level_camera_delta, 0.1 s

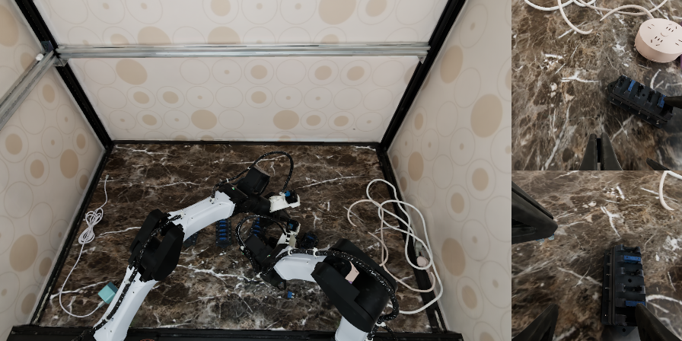R 106 889 390, 41 66 64, 89 -11 -45, 75. L 92 855 475, 77 64 -2, -2 -2 -100, 4. Camera 929, -1 79 62, 100 1 0

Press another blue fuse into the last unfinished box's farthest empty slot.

R499519502498501506501 L500500500500500500496
